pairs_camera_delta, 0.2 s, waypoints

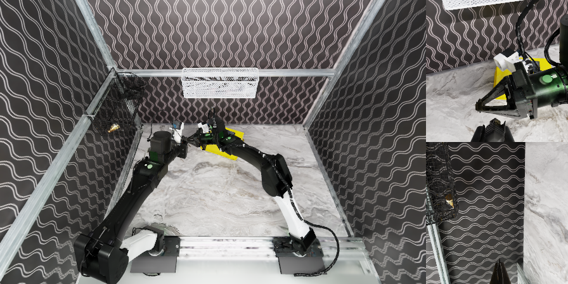R -129 -10 889, -95 4 32, 27 65 71, 0. L -129 -9 771, 28 -42 87, 95 24 -19, 15. Camera 902, 0 -62 -78

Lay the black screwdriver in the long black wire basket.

R: position x=+1 y=-2 z=+0 rotation rx=+0.2 ry=+0.0 rz=+0.3 | L: position x=+0 y=+2 z=+0 rotation rx=-0.5 ry=-0.1 rz=+0.1 grip=-6
